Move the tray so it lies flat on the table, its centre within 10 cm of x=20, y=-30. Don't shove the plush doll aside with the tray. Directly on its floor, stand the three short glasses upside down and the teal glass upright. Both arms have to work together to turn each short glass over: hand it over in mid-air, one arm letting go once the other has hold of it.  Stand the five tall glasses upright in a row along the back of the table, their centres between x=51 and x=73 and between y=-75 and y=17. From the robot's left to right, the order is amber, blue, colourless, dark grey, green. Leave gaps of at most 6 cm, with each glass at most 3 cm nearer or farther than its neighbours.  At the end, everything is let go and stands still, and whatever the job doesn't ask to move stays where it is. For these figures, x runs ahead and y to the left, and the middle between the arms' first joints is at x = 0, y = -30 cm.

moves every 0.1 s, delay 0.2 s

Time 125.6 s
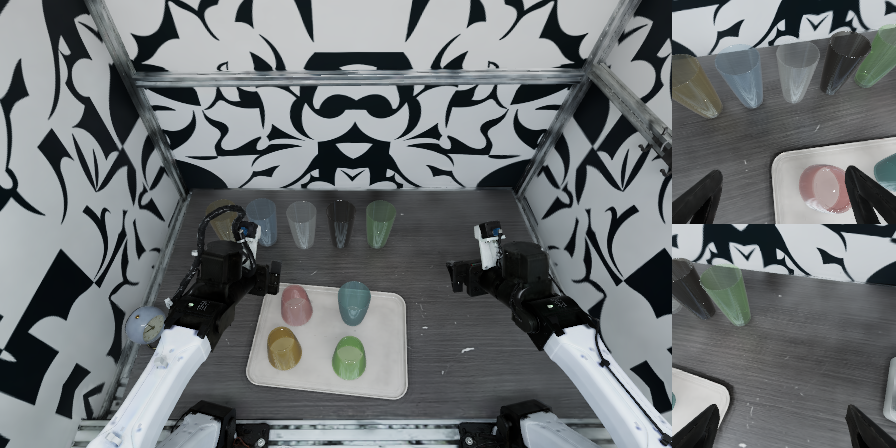C552 R576672365481557580598502521089 L461673361516558580598502478090

hold
hold
hold
hold
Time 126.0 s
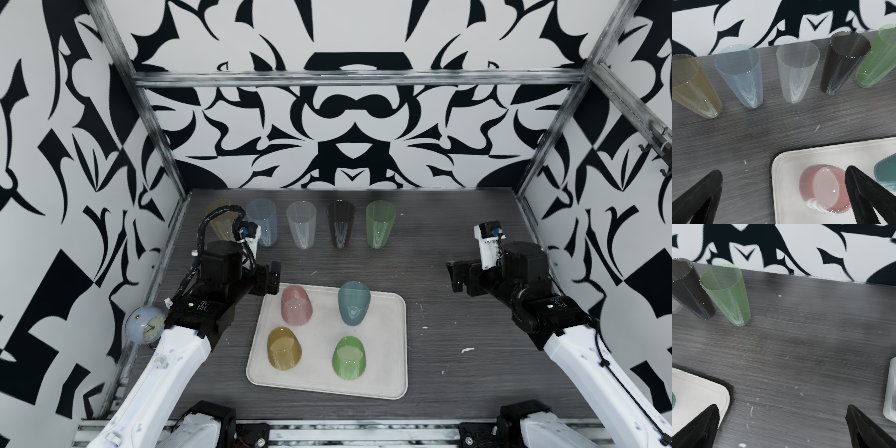C552 R576672365481557580598502521089 L461673361516558580598502478090

hold
hold
hold
hold
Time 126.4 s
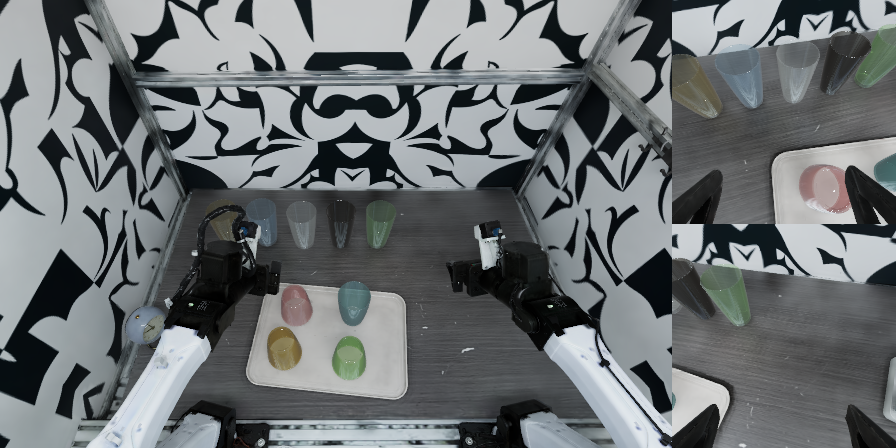C552 R576672365481557580598502521089 L461673361516558580598502478090

done
